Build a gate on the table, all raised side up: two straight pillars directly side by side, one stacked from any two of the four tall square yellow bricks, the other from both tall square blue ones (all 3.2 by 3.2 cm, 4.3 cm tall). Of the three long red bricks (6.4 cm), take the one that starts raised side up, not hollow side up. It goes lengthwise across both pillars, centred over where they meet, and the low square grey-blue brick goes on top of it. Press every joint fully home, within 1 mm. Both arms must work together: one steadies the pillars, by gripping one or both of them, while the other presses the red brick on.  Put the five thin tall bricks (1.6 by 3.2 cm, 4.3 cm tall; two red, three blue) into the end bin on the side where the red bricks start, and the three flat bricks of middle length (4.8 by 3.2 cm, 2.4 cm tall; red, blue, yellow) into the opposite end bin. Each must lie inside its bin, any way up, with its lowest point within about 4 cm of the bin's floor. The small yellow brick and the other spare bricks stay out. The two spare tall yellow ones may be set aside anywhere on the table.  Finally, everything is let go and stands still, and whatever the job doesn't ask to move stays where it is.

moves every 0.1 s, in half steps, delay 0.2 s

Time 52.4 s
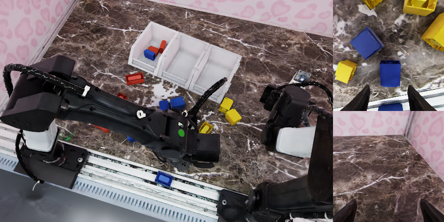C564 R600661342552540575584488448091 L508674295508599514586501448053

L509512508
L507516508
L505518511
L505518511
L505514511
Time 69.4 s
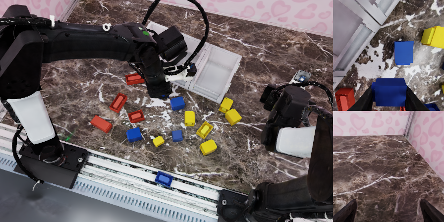C564 R600661342552540575584488448091 L498663346519598506525501403042

L472450565514462498490
L472456567514460498490
L473456575515458495490
L472460592519450494490
L468468602521444494490
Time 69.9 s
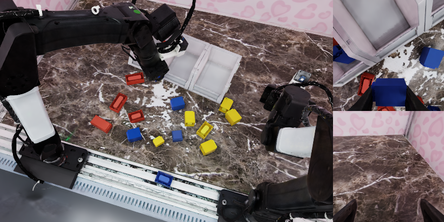C564 R600661342552540575584488448091 L493656358516597516550506413042

L468488602520444496490
L473502604520444496490
L475520604520446496490
L479526596522450496490
L485516576519462494490
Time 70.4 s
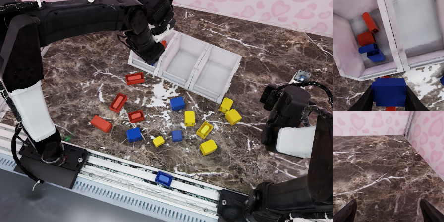C564 R600661342552540575584488448091 L488655373511596527574511434042

L491520559517472495490
L493524546516480497490
L490534536512484498490
L488530529509488502490
L487524527509492502490
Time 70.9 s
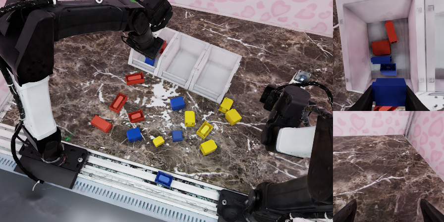C564 R600661342552540575584488448091 L487661382508593535585512449042

L489518526509492502490
L489518524509494502490
L488520522507494502490
L487522521507494502490
L487520521507494502490
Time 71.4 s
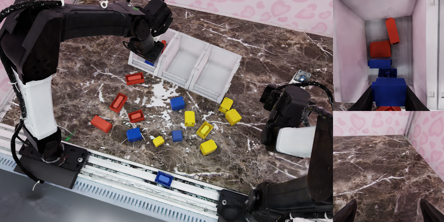C564 R600661342552540575584488448091 L487666383507593536586512451042

L487520521507494502490
L487514521507494504490
L487508521507494504490
L487504519507496504490
L486502517505496503490
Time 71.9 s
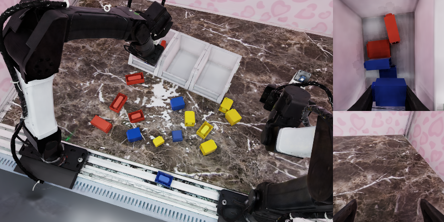C564 R600661342552540575584488448091 L487670383507593536586512451042

L486502517505496503490
L488500514505496503490
L491500511
L495502506
hold
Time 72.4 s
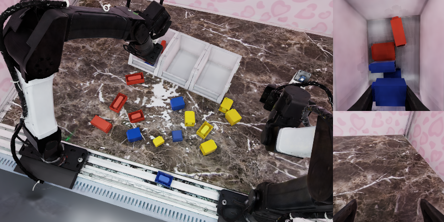C564 R600661342552540575584488448091 L486670385506592538587513453042

hold
hold
hold
R500500500500500500478 L499500498500500500514
R500500500500500500478 L499500498500500500510
R500500500500500500488 L501500498500500500509
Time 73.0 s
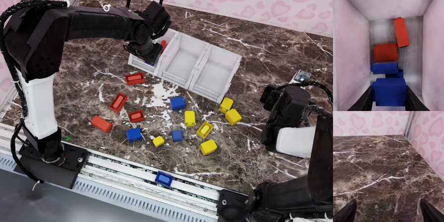C564 R600661342552540575584488448086 L485670386506592539588514454042

hold
hold
hold
R472500496495492506500 L502484499
R442500495490484509500 L502472499
R415500490485478513500 L502458499
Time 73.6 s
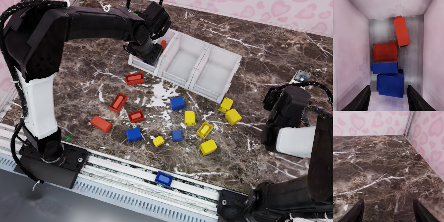C564 R600661342552540575585488448070 L485670386505592539588514454052

R404508485482476518500 L502442501
R404522479475476520500 L505430503
R430530477476484518500 L504436501
R431526479476484516500 L492434502
R426518483476484516500 L484428503503496495500
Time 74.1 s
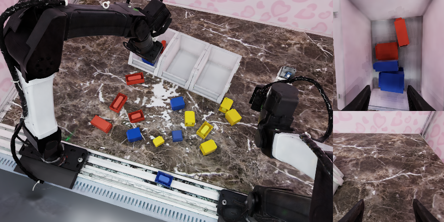C564 R584658342538546580592491462070 L485667386504593537587515454052

R410510485477480515500 L477420507503494495500
R431506487481486514500 L481426508505494494500
R434510482479488513500 L469430507504492493500
R429512480476488511500 L453436504502488491500
R413506480474482512500 L437434506502486491500
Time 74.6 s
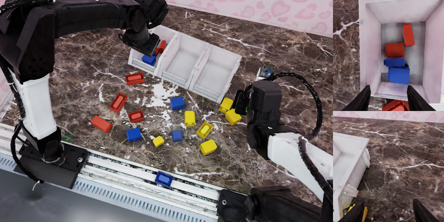C564 R569660340523558578597495475070 L482660386503593538589515456052

R434502482480488510500 L448444501500488492500
R440504481478490509500 L446454493497488490500
R432508477475490508500 L443464486495488491500
R416506477473484508500 L431462485495484489500
R435510480477490507500 L445462490497486490500
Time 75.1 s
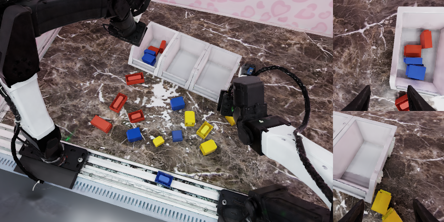C564 R554660338511567573599498487070 L471653390502592540593513465052

R441516476474490504500 L446462487498486488500
R434516474472490504500 L444470481498486488500
R417512475470486505500 L430472477498482488500
R437510477476490503500 L445472483498484488500
R438512475473490502500 L447472483500484487500
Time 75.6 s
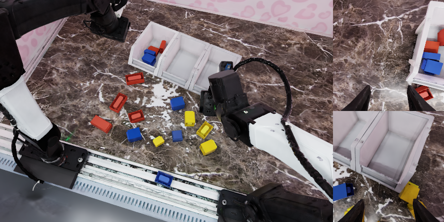C564 R538659337500575566600501498070 L458649389500592538596510475052

R435514472471488500500 L447478476500484485500
R419512472468484499500 L434482470500480485500
R438510475475488499500 L449480478500484487500
R441512472472490498500 L454482478502484487500
R438514469472490496500 L453490475502484487500
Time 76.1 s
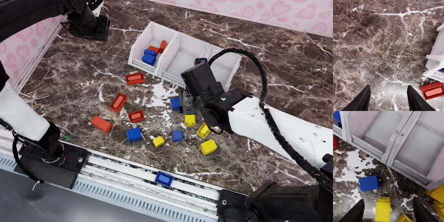C564 R520659335491583556599504510070 L442646386498592538599506489052

R422512469469486495500 L438498469502480485500
R441512470473490494500 L454490478504482486500
R445512469470490492500 L483484491507490488500
R443514465470490490500 L506484500507498489500
R427512466467486489500 L513486500505500490500
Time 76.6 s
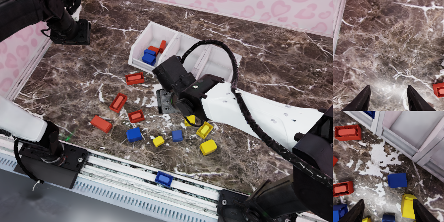C564 R506659334487588546598505517070 L431648382497593537600503500052

R447514464472488490500 L512486498503500491500
R451514463471490488500 L512486498504500493500
R455516461471490486500 L512486498504500493500
R443514465472490483500 L508486500505500494500
R451516463473490485500 L506488500
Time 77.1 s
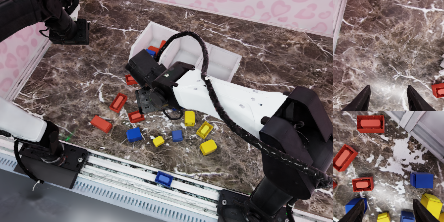C564 R492658332486593535597505525070 L431647382498593538600501501052

R481516464477494486500 L504494501
R494520466479496485500
R498524471481496485500
R490526474481496487500
R490526474483496486500
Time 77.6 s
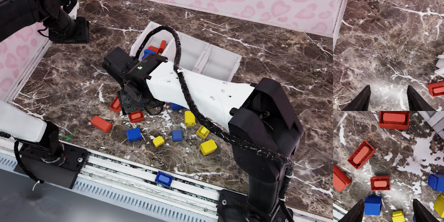C564 R481659331487595527595504530070 L432646382500592539600499502052

R496524474484496488500
R497520476484498488500
R499520475486498489500
R497518476486498489500
R499520475486496489500
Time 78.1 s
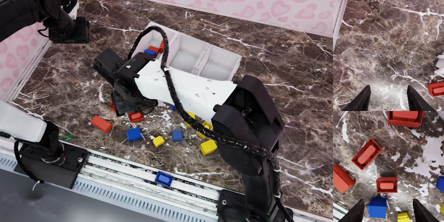C564 R477661330489597523594503533070 L432646382500592539600499502052

R504516478486498489500
R510516478488498489500
R514514477488500489500
R514512477489500491500
R513512479489500491500
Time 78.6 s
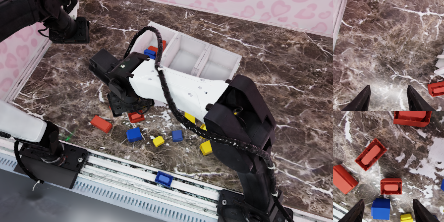C564 R475662330489597521594503534070 L432646382500592539600499502052

R513512479489500491500
R511512482491500492500
R508508485494500494500
R505504490
R503502497
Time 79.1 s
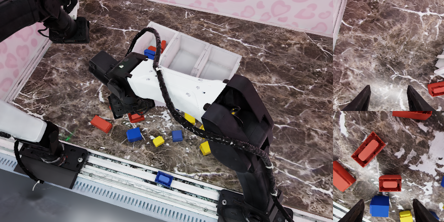C564 R476663328492598518594501534070 L432646382500592539600499502052

hold
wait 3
R501514502
R501528504
R501546504
R502560506
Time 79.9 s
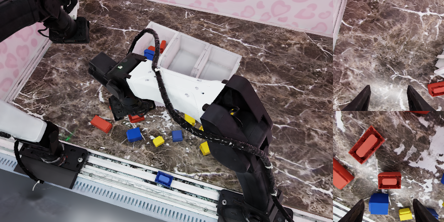C564 R476664327493598516594501534070 L432646382500592539600499502052

R500546506
R497540509
R495532512
R497536511
R498532507
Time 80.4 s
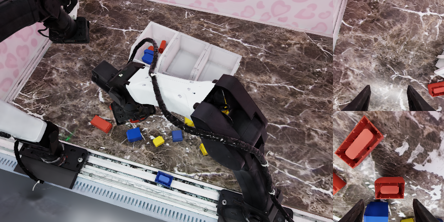C564 R476672327494599516594500534070 L432646382500592539600499502052

R500528506
R500524506
R500524506
R502528508
R504530507
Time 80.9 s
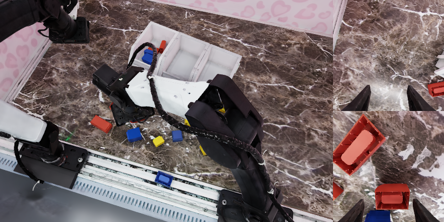C564 R475676327494598516594500534070 L432646382500592539600499502052

R506528506
R506520506
R506514506
R506510506
R506510505
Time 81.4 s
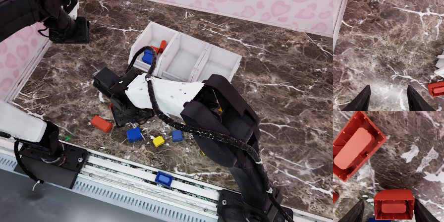C564 R475679328494598516594501534070 L432646382500592539600499502052

R507510504
R507510504
R507508504
R504504505
hold
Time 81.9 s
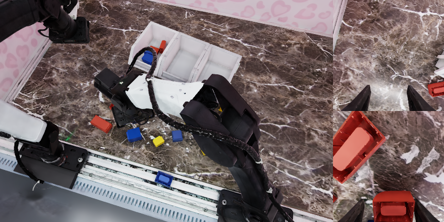C564 R475680328494598516594501533070 L432646382500592539600499502052

hold
hold
hold
hold
R501502498499500498460
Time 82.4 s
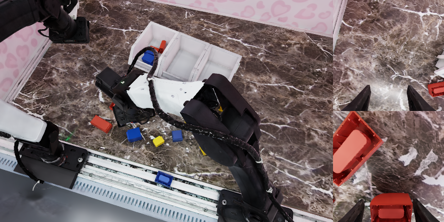C564 R475680328493598517594501534070 L432646382500592539600499502052

R501500498499500498460
R502500499500500500460
R502500499500500500460
R501500498499500498460
R501500498500500500460
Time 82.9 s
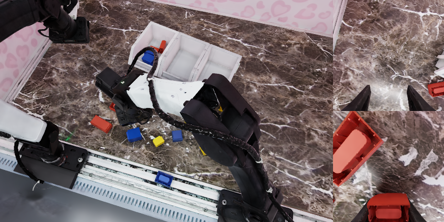C564 R475680328493598517594501534047 L432646382500592539600499502052

R501486498
R503472495
R510446497498498499490
R517420501498496499490
R535392519498488501490
R552372534501482504490
R578366550502476506490
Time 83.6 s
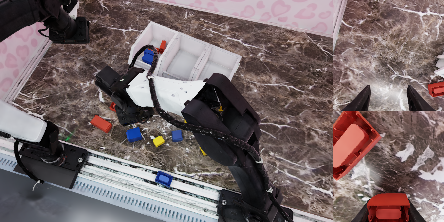C564 R477678328496599514594499535047 L432646382500592539600499502052

R590370554499468504490
R586392549499466504490
R577412539499464502490
R569426529499464502490
R565430528500462506490
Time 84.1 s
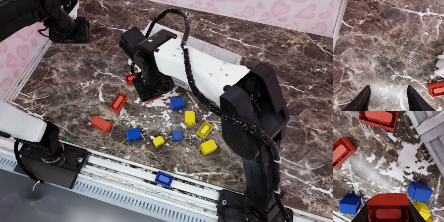C564 R492660340493599512589501545047 L432646382500592539600499502052

R567432534502464508490
R568432538505464509490
R568438540507464510490
R567444540507464510490
R568452540507464510490
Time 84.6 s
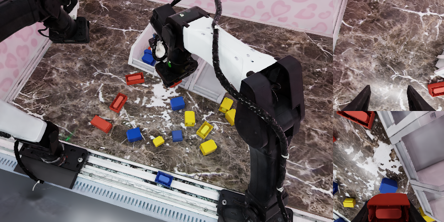C564 R507655349491599508580502560047 L432646382500592539600499502052

R567462540509464510490
R565476541509464510490
R562490540507462508490
R559502543507464508490
R558514545509464508490
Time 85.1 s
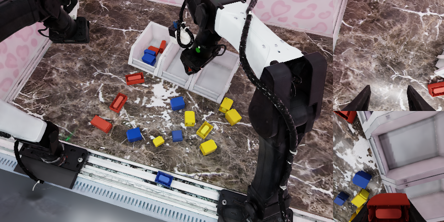C564 R523651358486599509569503573047 L432646382500592539600499502052

R556522541509466508490
R549530546511468509490
R544538547513470509490
R529534541511474509490
R514542531511480507490
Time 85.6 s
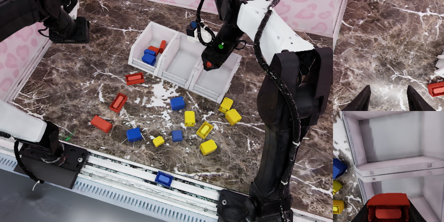C564 R539658367481598509554503584047 L432646382500592539600499502052

R501550523508484506490
R492536515506488506490
R489536514506494506490
R489532512506496506490
R490534509504498505490
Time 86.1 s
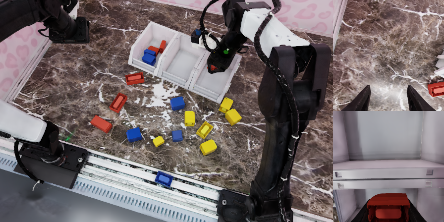C564 R541667370479597509547502588047 L432646382500592539600499502052

R490522509504498505490
R490518509504498505490
R490516507
R489516505
R489518503
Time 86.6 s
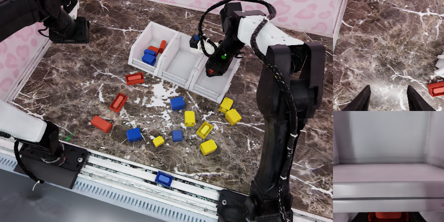C564 R541673371479597511546500589047 L432646382500592539600499502052

R488520502
R489518503
R489516503
R488510502
R488504502
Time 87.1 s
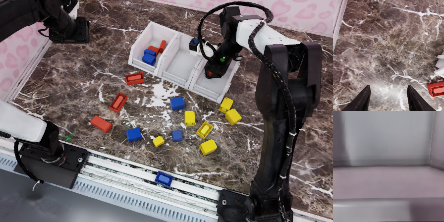C564 R541677372479597511546500589047 L432646382500592539600499502052

R488500502
R487498500
R489498499
R489498499
R491498498
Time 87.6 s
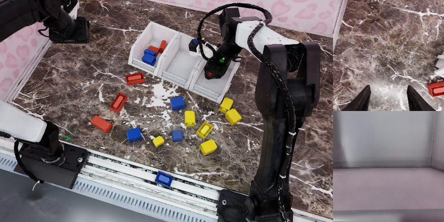C564 R541678372479597511546500589047 L432646382500592539600499502052

R494500500
hold
hold
hold
hold
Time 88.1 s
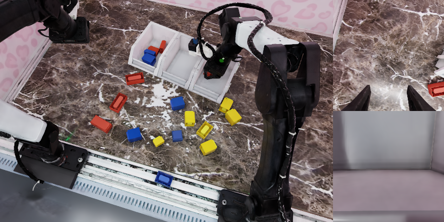C564 R540677372477597511546501589047 L432646382500592539600499502052

R500500500500502500514
R500500500500502500509
R500500500500502500508
hold
hold
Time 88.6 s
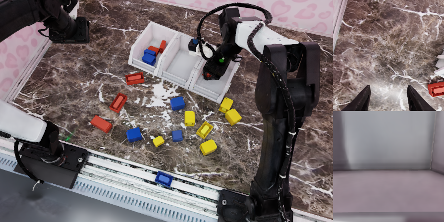C564 R540678372477597511546501589056 L432646382500592539600499502052

hold
hold
R502484499
R502468499
R502444499
R501420502
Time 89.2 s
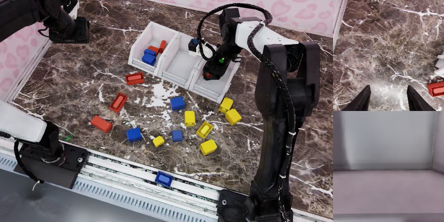C564 R540678372477597511546501589056 L432646382500592539600499502052

R501402502
R501396496
R500404471499502496500
R497412449498504494500
R492432425498506492500
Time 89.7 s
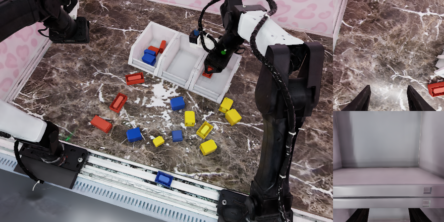C564 R540668373477597510547502588056 L432646382500592539600499502052

R489454409497508489500
R489472407496510487500
R491482415498510486500
R494482425502512487500
R494482426504512486500
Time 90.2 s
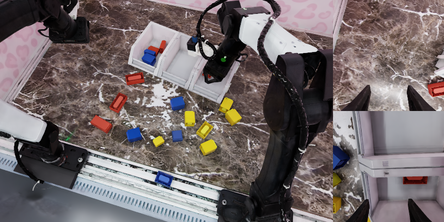C564 R537663357481598504550506587056 L432646382500592539600499502052

R497478455507510489500
R497480455507510489500
R496484447507512488500
R496490424502512487500
R494484447505510488500
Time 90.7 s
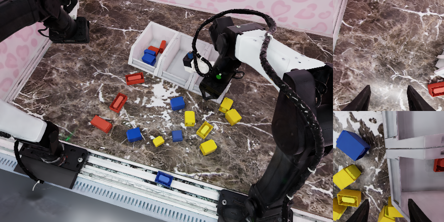C564 R535664342487599501555506583056 L432646382500592539600499502052

R496484451505510490500
R498488451505512488500
R499492435503510489500
R498488446503510489500
R500492460505510490500
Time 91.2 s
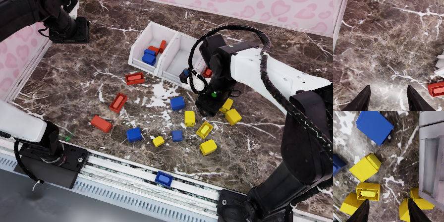C564 R533666328493600499559506581056 L432646382500592539600499502052

R502498472506508492500
R505504475504506493500
R504500484505504494500
R502496491506504494500
R502494491507502496500
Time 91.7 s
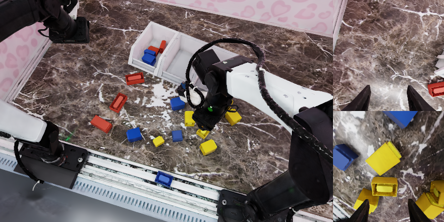C564 R532668319496600496562505578056 L432646382500592539600499502052

R502494491507502496500
R503494491507502496500
R502492493507502496500
R503490497507500496500
R504488501507500496500
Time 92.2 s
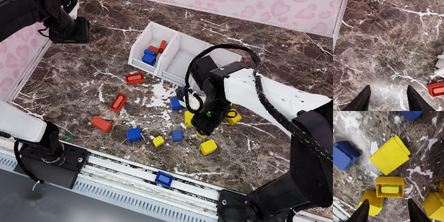C564 R532670316497600496564505577056 L432646382500592539600499502052

R506486505508500498500
R505486503508500498500
R505486503508498498500
R505486503507498496500
R503488503505498496500
